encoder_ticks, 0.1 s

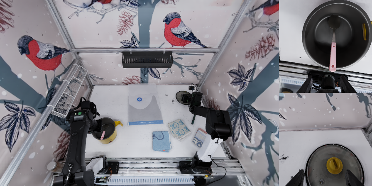R joints -7 111 60 27 -4 -2, 532 -354 110, 91 -3 -41, -4 -100 -2, 62. L joints 10 66 71 -87 -1 1, 178 334 202, 12 4 -99, 15 -99 -2, 45. Camera -98 64 897, 64 0 -77, -1 -100 0
1970,3308,2731,2354,1999,2029,62,2157,2793,2851,1056,2040,2062,45

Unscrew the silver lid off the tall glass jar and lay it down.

2008,3170,2611,2350,1841,1980,62,2310,2598,2714,1194,2014,2048,45
